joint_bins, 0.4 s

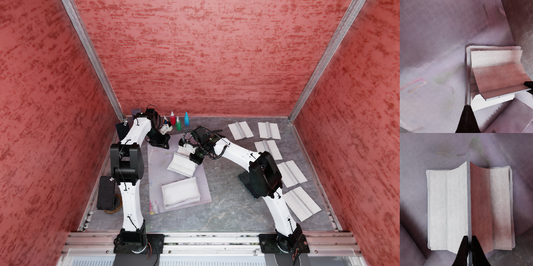R joints 43 131 110 -42 -14 -21, 380 93 66, 16 45 -88, 92 -39 -3, 3. L joints -1 126 110 -71 23 18, 437 226 89, 4 -39 -92, -36 -86 35, 0. Camera -118 62 891, 63 -1 -77, 0 -100 1

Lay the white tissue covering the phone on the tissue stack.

128 129 122 136 128 128 0 128 128 128 128 128 128 0
